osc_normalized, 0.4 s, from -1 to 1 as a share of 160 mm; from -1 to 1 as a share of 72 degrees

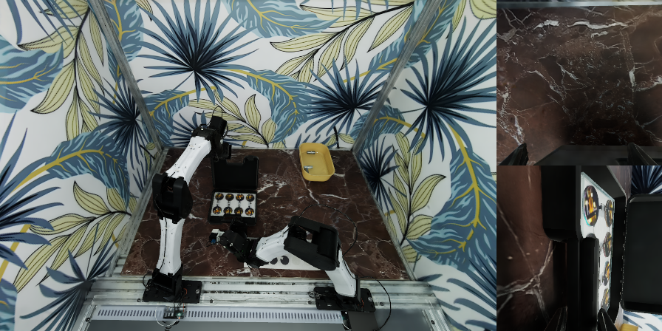R 261 101 33, 86 26 -43, 45 1 90, 25. L 519 189 187, 49 0 -87, 0 -100 0, 74. Camera -145 32 870, 66 2 -75, 4 -100 1

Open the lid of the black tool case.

[0.000, 0.000, 0.000, 0.000, 0.000, 0.000, 0.51, 0.260, -0.001, -0.265, -0.001, -0.012, 0.000, -0.51]
